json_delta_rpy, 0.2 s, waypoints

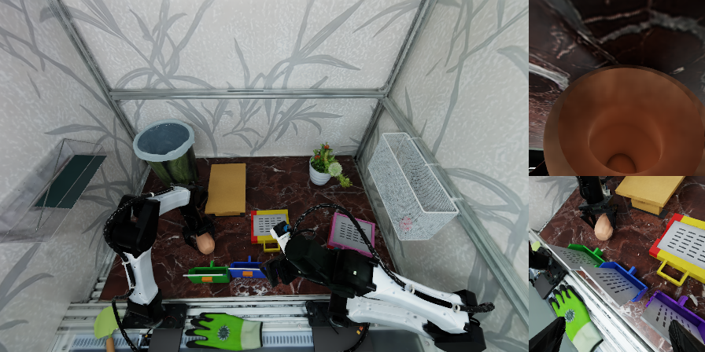R 114 -90 232, 39 60 -69, 58 -75 -32, 91. L 255 184 27, -37 -21 -91, 53 -85 -2, 71. Camera -116 -58 893, 64 -1 -77, -1 -100 0

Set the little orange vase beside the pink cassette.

{"right": {"position": {"x": -3.7, "y": 4.1, "z": -3.7}, "rotation": {"roll": -0.4, "pitch": 1.0, "yaw": 0.9}}, "left": {"position": {"x": 3.4, "y": -2.0, "z": 2.2}, "rotation": {"roll": -0.5, "pitch": -1.3, "yaw": -0.4}, "grip": 0.55}}
